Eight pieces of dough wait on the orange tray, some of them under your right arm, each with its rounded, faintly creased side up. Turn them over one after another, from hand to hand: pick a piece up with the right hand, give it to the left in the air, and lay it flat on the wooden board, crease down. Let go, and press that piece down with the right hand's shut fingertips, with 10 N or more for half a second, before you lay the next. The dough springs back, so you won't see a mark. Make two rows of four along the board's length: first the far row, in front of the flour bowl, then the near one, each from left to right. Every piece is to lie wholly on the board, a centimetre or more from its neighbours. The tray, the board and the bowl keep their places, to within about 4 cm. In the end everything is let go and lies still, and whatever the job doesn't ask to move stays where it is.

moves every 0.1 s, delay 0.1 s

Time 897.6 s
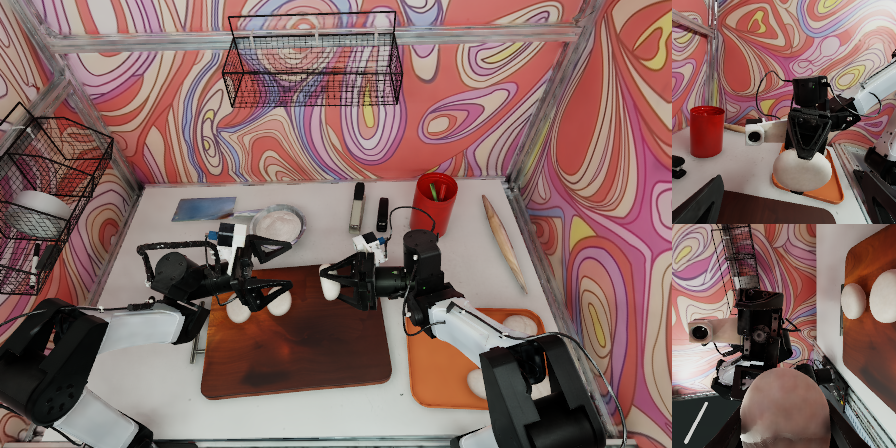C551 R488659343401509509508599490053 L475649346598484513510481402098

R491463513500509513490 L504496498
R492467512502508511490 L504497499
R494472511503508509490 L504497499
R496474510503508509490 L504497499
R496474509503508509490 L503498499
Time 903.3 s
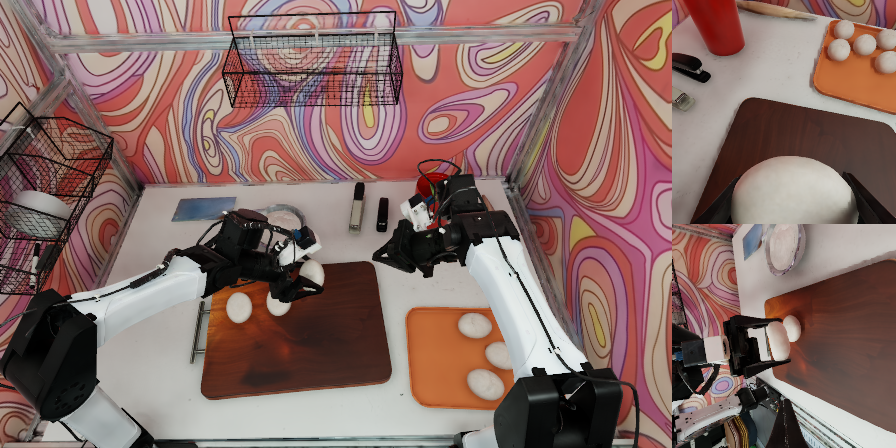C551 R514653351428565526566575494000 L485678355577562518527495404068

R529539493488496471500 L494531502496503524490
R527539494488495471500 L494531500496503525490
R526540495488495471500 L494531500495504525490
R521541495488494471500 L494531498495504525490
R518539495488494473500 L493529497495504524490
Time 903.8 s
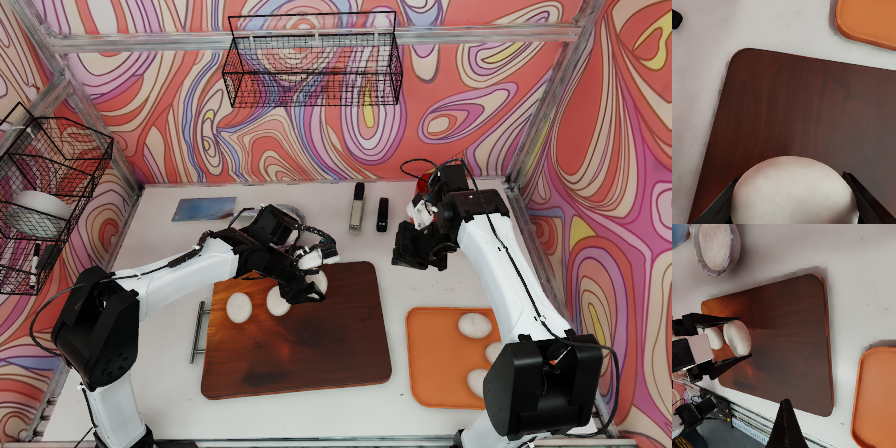C551 R524663355454586521588548495000 L484691358554584512524499403068

R513531493489495479500 L492520495496503518490
R510529492489496481500 L492515494497503513490
R508527491490496483500 L493510495497502509490
R505527491490496484500 L496508497497501506490
R505525491490496486500 L499507497498501504490
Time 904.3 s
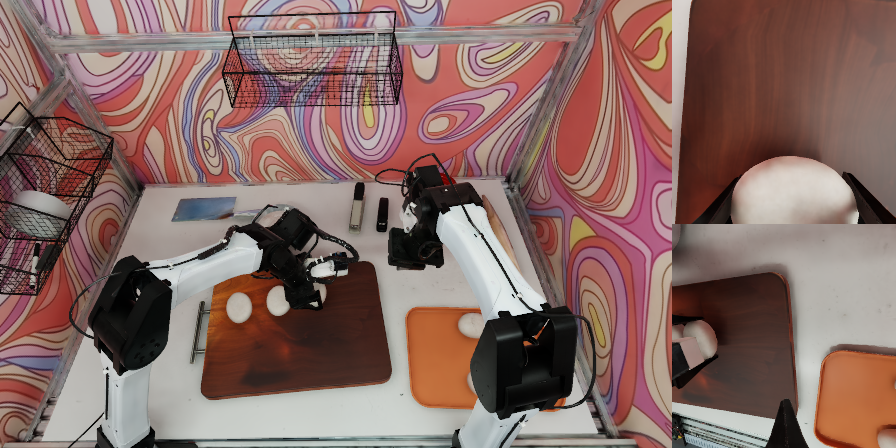C551 R527671357476596515597525499000 L482701358535593507519500402068

R504522490490497487500 L500503496498501502490
R502520489491498489500 L501499496
R501519488491498489500 L502497496
R500519488491498490500 L502496497
R501519488490498490500 L502496497
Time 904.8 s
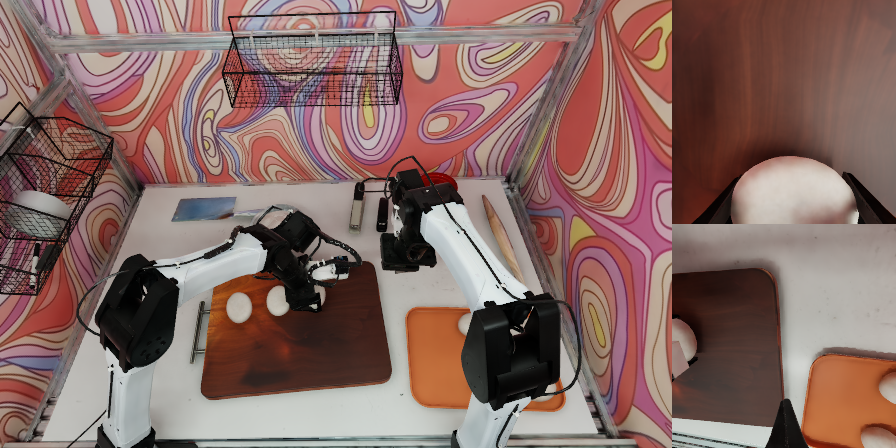C551 R526676358487598513599513504000 L481703358532595506518501402068

R502517488490500493500 L503496497
R503513488491501495500 L503497497
R504511487492501496500 L502498497
R503510486492501497500 L502499497
R503511486492501497500 L501499497
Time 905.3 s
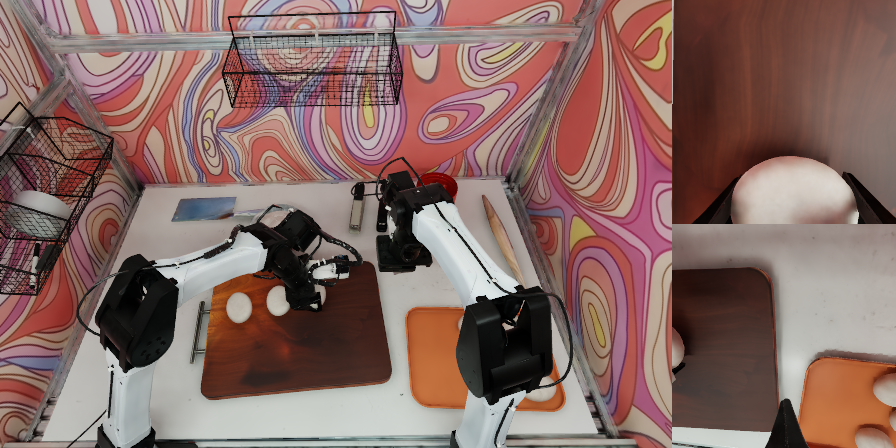C551 R526677358492599513600507505000 L481702358532595506518500402068

R502510486492501498500 L501499498
R502510487492501498500
R501509490493501498500
R501507493495501499500
R500504496
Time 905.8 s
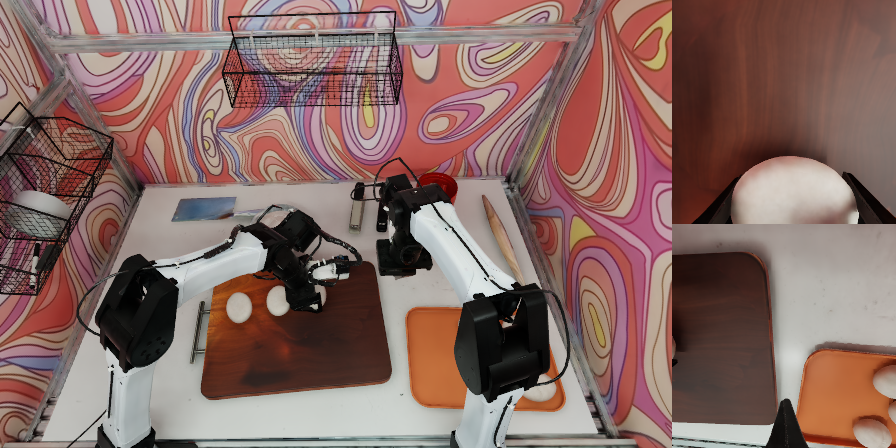C551 R526679356494600507600506504000 L482702357532594505518499402068

R500501498
hold
hold
hold
hold
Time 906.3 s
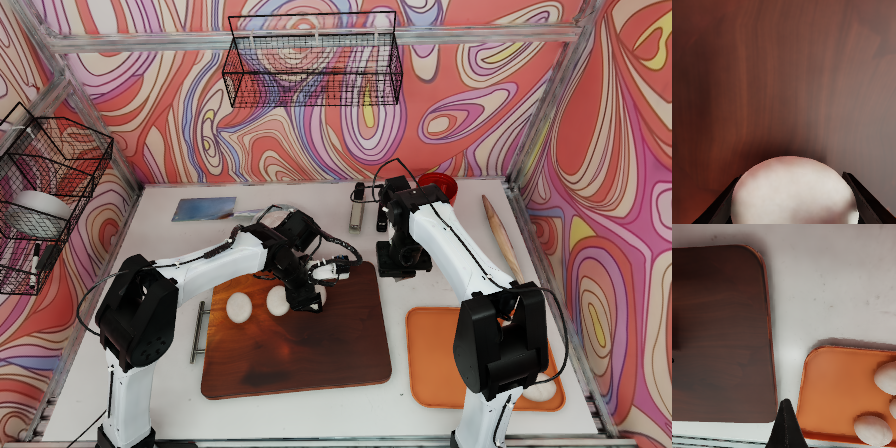C551 R526680355495600505600505504000 L482702357532594505518499402068

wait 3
L500505500
L500510501
L500510501
L499510500
L498508499499500501532
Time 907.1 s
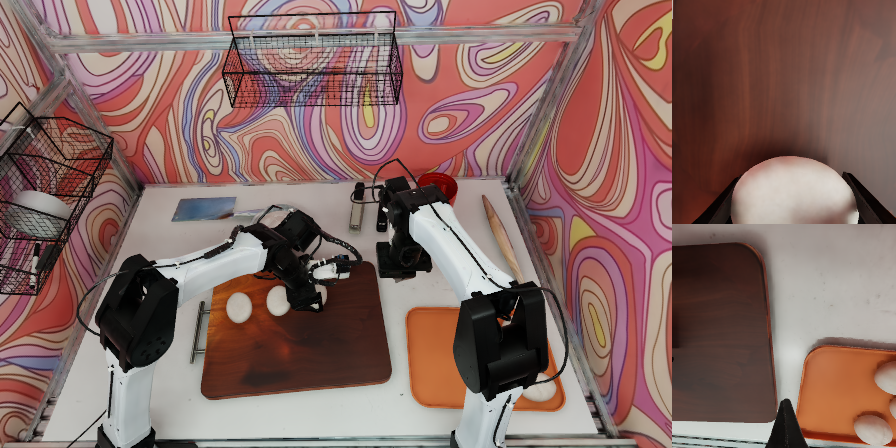C551 R526680355495600505600505504000 L482702357533594506518499402068

L498506498499500501532
L496496498499500501527
L495485498
R493501501 L491473497499500499500
R485503501 L488461496500499496500
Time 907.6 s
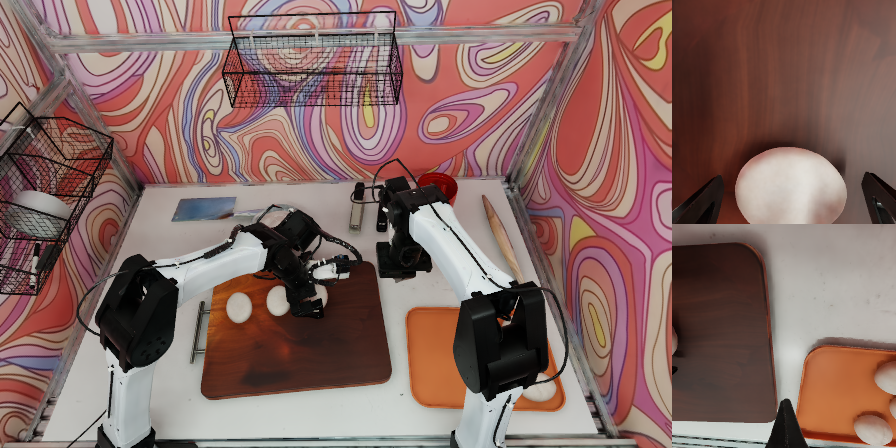C551 R526680355495600505600505504000 L482701357533594505518498402098

R473505502 L481455492500499488500
R466507503 L475451492501499481500
R474507506 L477465493500500484500
R472505509 L479470494501501481500
R469503511502503500500 L482472492501502478500
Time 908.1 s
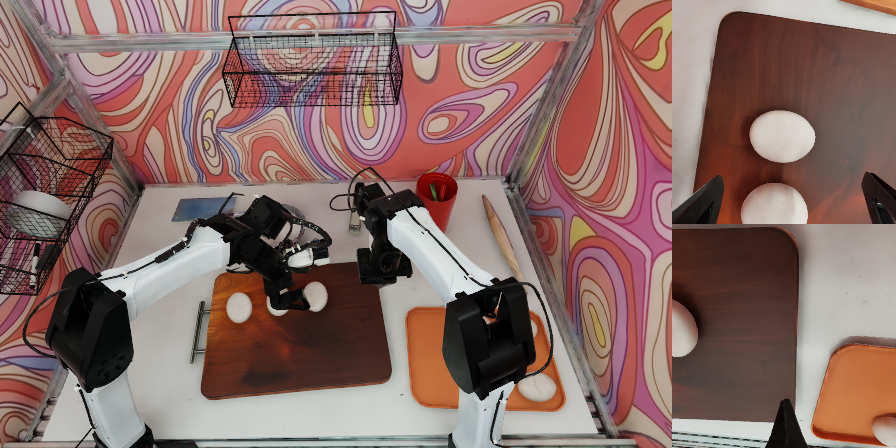C551 R516682353495600503600505506000 L475686355547588507521496402098

R462502511502502500500 L477470487500502475500
R458504509 L475460491502502471500
R460506509 L478456491504502469500
R462506509501503499500 L479458488504503469500
R463507508501503499500 L483463488504504473500
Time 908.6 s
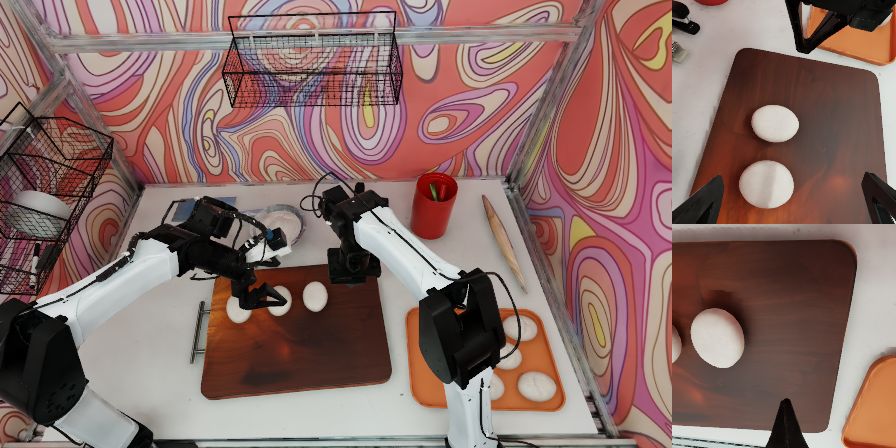C551 R500684354494600504600506507000 L465674351571570508522489403098

R464508507501503499500 L486467490504504476500
R465512505500503498500 L494477493503504483500
R466515505500503498500 L498487494502504490500
R473520505500503498500 L501494496502504494500
R481524505500503498500 L499498497502502497500
